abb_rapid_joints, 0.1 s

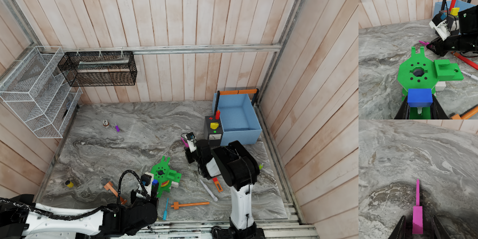R joints 20 115 38 48 -7 -5, 419 -131 17, 77 40 -50, 47 -88 1, 36. L joints -82 77 34 -1 -55 -38, 175 21 144, 87 -31 -39, -34 -94 0, 26. Camera -115 -96 903, 63 1 -78, -2 -100 -3
T_ROB_R: MoveAbsJ [20.3,114.9,38.0,47.6,-6.8,-4.8], vmax, fine, tool0;
T_ROB_R: g_MoveTo 35.9;
T_ROB_L: MoveAbsJ [-82.4,76.8,34.2,-0.9,-55.4,-38.1], vmax, fine, tool0;
T_ROB_L: g_MoveTo 25.7;

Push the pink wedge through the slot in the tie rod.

T_ROB_R: MoveAbsJ [20.3,115.3,38.1,47.5,-7.4,-5.1], vmax, fine, tool0;
T_ROB_R: g_MoveTo 36.0;
T_ROB_L: g_MoveTo 0.0;
